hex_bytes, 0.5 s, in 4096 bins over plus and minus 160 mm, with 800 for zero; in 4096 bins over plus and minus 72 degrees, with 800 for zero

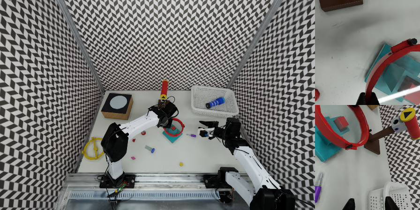R 269 709 397, -64 42 64, 9 -78 61, 37. L 45 758 438, 13 92 37, 95 -1 -31, 7. Camera 881, 0 79 62, 100 0 0

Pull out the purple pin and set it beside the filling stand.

8008008008008008009637CD802873800800800FFF
